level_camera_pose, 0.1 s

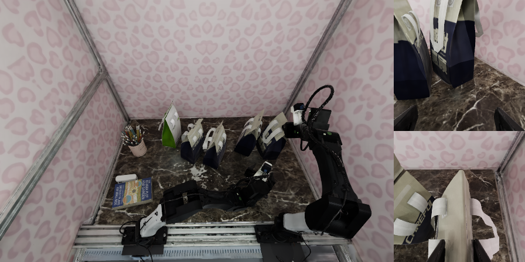R 427 604 517, -3 64 77, 100 0 4, 28. L 303 723 352, 57 20 80, 81 2 -58, 81. Camera 893, -1 77 64, 100 1 0
R607651379497564577600500504028 L576681338557520580581502442081

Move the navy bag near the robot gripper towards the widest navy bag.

R607652374522563575596500472018 L576681338557520580581502442080
